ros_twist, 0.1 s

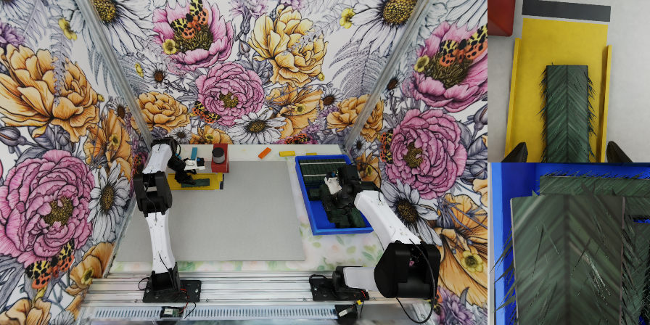R 286 -312 123, 33 2 -94, 7 -100 0, 38. L 463 287 72, 2 -46 -89, -100 -7 1, 62. Camera -134 51 885, 65 -1 -76, -1 -100 0

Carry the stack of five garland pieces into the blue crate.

right_twist: {linear: {x: -0.029, y: 0.010, z: -0.036}, angular: {x: 0.05, y: 0.11, z: 0.05}}
right_gripper: {position: 0.027}
left_twist: {linear: {x: 0.000, y: 0.000, z: 0.000}, angular: {x: 0.00, y: 0.00, z: 0.00}}
left_gripper: {position: 0.062}
